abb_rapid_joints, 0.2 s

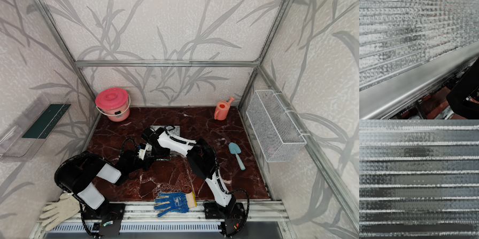R joints 52 124 103 -65 5 53, 279 25 64, 10 -2 -99, -3 -100 1, 24. L joints -29 98 16 54 20 -22, 274 78 38, 54 -71 -45, -52 -70 48, 12. Camera -123 -73 886, 64 -1 -77, -1 -100 0
T_ROB_R: MoveAbsJ [52.5,124.5,102.6,-65.4,5.4,53.0], vmax, fine, tool0;
T_ROB_R: g_MoveTo 24.3;
T_ROB_L: MoveAbsJ [-29.2,97.8,15.8,54.0,20.3,-22.5], vmax, fine, tool0;
T_ROB_L: g_MoveTo 12.1;

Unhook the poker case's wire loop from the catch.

T_ROB_R: MoveAbsJ [55.2,120.1,94.9,-54.8,15.2,56.1], vmax, fine, tool0;
T_ROB_R: g_MoveTo 21.8;
T_ROB_L: MoveAbsJ [-29.2,97.8,15.8,53.9,20.4,-22.5], vmax, fine, tool0;
T_ROB_L: g_MoveTo 0.0;
